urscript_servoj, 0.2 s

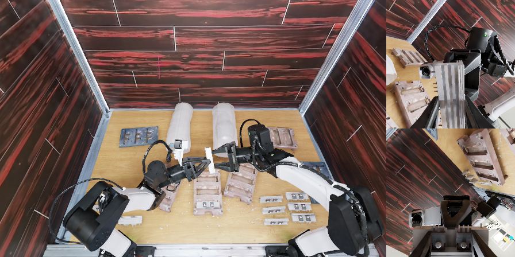R joints 26 85 57 -5 -57 105, 283 -16 224, 5 95 -30, -70 -18 -69, 44. L joints -32 88 26 70 36 -50, 273 14 224, 36 -93 11, -67 -18 72, 28. Camera -111 57 890, 63 0 -78, 0 -100 -1
servoj([0.4502, 1.4872, 0.9905, -0.0821, -0.9981, 1.8306]) # right
rq_move(128) # right
servoj([-0.5663, 1.5315, 0.4561, 1.2166, 0.6248, -0.8788]) # left
rq_move(175) # left

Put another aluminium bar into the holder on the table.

servoj([0.4517, 1.4855, 0.9897, -0.0823, -0.9991, 1.8316]) # right
rq_move(255) # right
rq_move(136) # left
